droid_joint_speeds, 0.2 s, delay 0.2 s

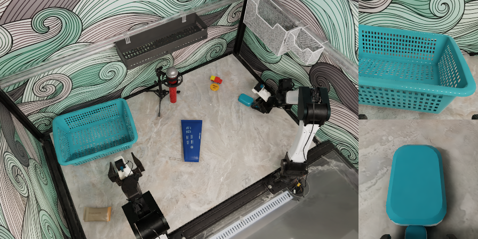R joints -33 110 54 -6 -37 -48, 383 -434 19, 63 30 -72, 41 -91 -2, 42. L joints 2 92 13 73 7 -4, 372 293 138, 99 -10 -10, -9 -99 10, 90. Camera -146 305 1189, 46 -25 -85, -49 -87 -1

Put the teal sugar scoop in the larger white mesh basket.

[0.00, 0.01, 0.01, -0.01, 0.00, -0.01, 0.54, 0.00, 0.00, 0.00, 0.00, 0.00, 0.00, 0.00]
